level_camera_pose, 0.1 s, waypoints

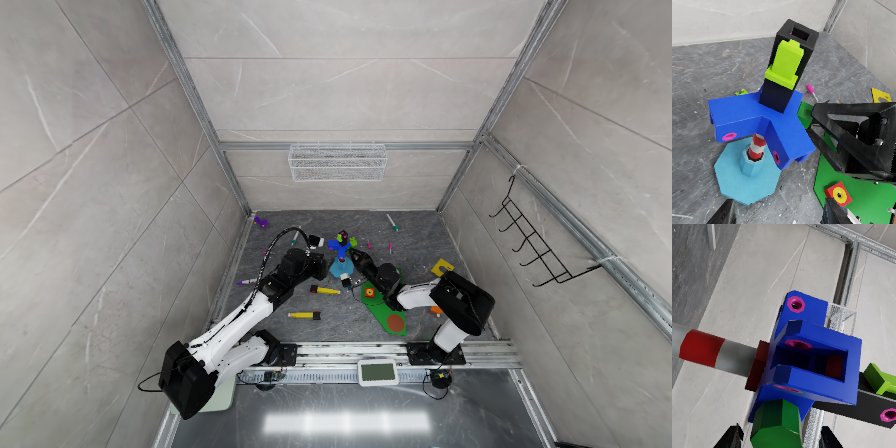R 71 719 453, -61 1 79, -28 -94 -20, 45. L -34 670 397, 60 44 67, 80 -26 -54, 48. Camera 910, 0 76 65, 100 0 0
R518680363439501579472406480045 L492667349560544567580474446048

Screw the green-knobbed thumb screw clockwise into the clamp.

R518680363439500579478404483046 L492667349560545567580473446048
